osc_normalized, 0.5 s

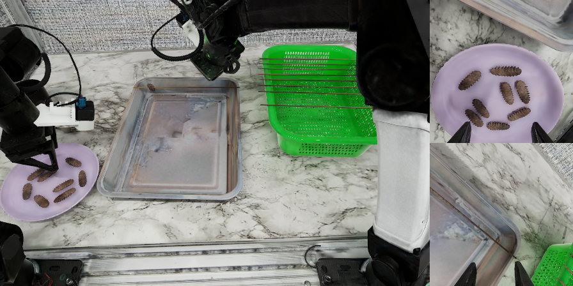R 443 -28 139, 64 9 -77, 56 -74 37, 34. L 206 292 100, 2 -6 -100, -93 -38 0, 55. Camera -124 -39 500, 66 2 -75, 0 -100 -2

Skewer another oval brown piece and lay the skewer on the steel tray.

[-0.130, -0.309, 0.065, 0.080, 0.071, -0.543, 0.25, 0.015, -0.077, -0.091, -0.039, -0.011, -0.008, -0.20]
